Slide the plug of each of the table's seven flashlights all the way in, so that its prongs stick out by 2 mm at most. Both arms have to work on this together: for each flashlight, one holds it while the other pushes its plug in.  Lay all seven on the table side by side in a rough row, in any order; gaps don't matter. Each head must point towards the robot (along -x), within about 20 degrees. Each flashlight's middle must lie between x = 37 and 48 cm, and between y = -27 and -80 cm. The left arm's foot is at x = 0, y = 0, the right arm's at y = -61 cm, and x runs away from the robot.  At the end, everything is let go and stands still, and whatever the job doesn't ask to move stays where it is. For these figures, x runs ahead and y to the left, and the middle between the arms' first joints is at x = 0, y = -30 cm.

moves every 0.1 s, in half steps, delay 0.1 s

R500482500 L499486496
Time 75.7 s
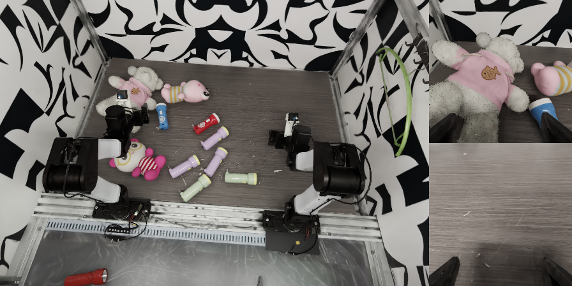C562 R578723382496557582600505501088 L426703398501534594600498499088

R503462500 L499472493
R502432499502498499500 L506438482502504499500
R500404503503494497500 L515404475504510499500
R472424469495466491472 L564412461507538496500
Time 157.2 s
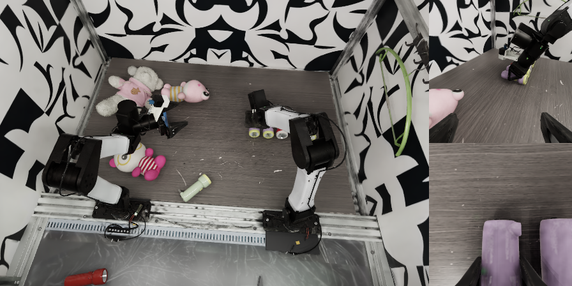C562 R551726396504588548600500493036 L478686377591511540541498409086

hold
hold
hold
hold
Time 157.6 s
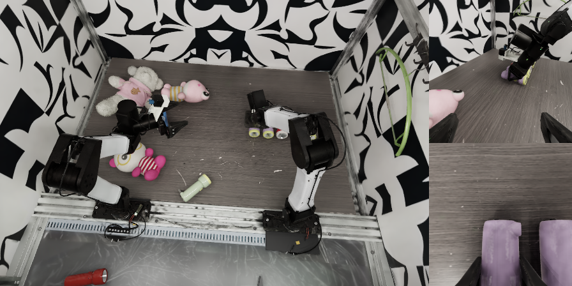C562 R551726396505588548600499492036 L478686377591511541541499409086

R500500500500498500515
R500500500500500500515
R500500500500500500513
hold
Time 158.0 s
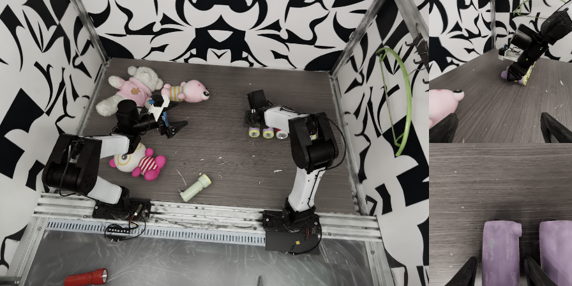C562 R551726396505587548600499492050 L478686377591511541541499409086

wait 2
R500474497
R500446497
R496402495500496500500
R492360499504494502500
R465370467505464503510
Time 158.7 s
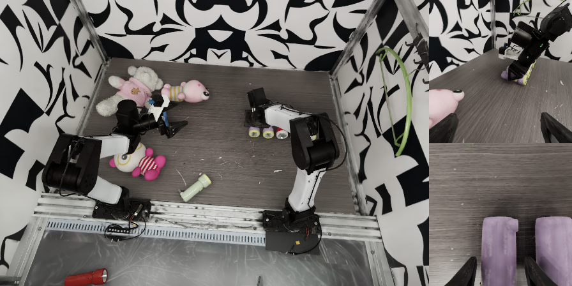C562 R551719396505588547600498493050 L478686377591511541541499409086

R439408426503434503510
R411462379496402498506
R393496355492380496500
R384500352493368498500
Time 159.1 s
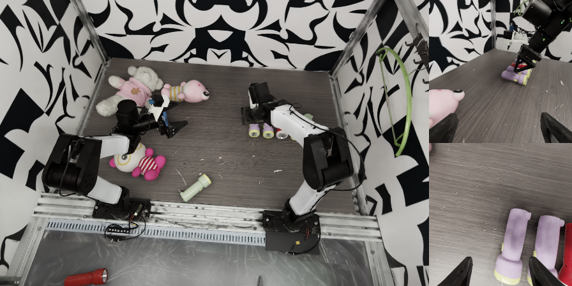C562 R541708384488587547596498529059 L478686377591511541541499409086

R380492353497364503500
R378486354499362506500
R380486350501360507500
R384488345499360506500
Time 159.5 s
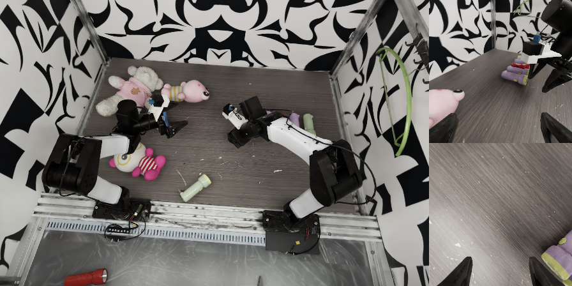C562 R522709363462588528557498582059 L478686377591511541541499409086

R390490339497360505500
R391490338497360505500
R392488343495362507500
R401488353494370505500
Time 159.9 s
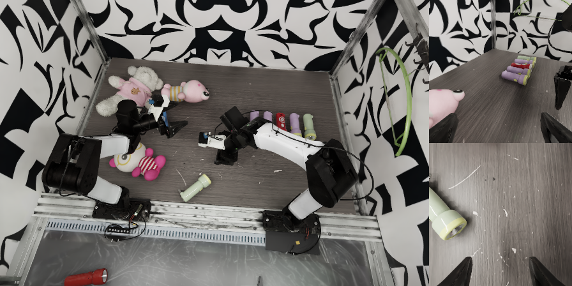C562 R504709341454589498491498600059 L478686377591511541541499409086

R415488361491380505500
R443486392491408505500
R469488417490432503500
R494488448490460503500
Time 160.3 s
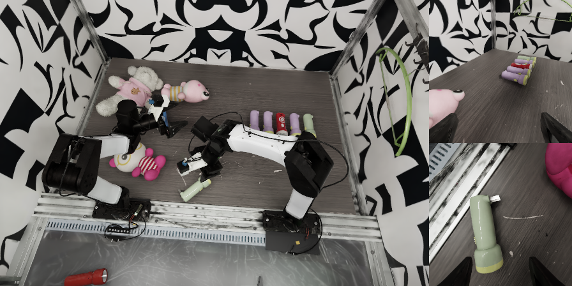C562 R491710324461589475443498582059 L478686377591511541541499409086

R503486466490478503500
R505486475488488502500
R502486477488494502500
R501486479488496502500
